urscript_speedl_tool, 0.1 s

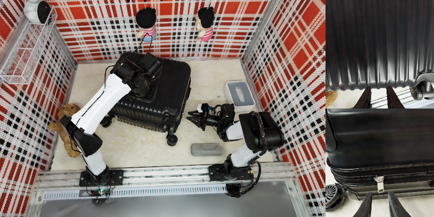R 132 827 439, -93 16 33, 34 3 94, 27. L -72 657 439, 10 96 28, 95 -1 -30, 21. Camera 930, 0 86 50, 100 1 0

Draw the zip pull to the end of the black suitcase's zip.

speedl(in_tool([0.000, 0.000, 0.000, -0.01, -0.03, 0.04]), a=5) # right
rq_move(178) # right
speedl(in_tool([0.069, -0.119, -0.009, -0.01, 0.04, 0.12]), a=5) # left
rq_move(218) # left
